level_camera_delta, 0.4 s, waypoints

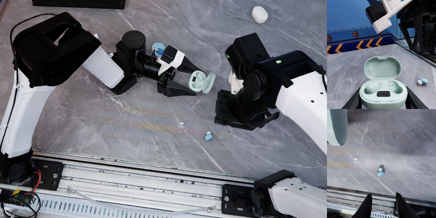R 150 596 245, -18 98 6, 97 18 -13, 35. L 85 624 369, 94 1 -35, -35 9 -93, 58. Camera 701, 0 91 42, 100 0 0

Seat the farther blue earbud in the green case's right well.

R498522491532475493501 L472483453494508504488
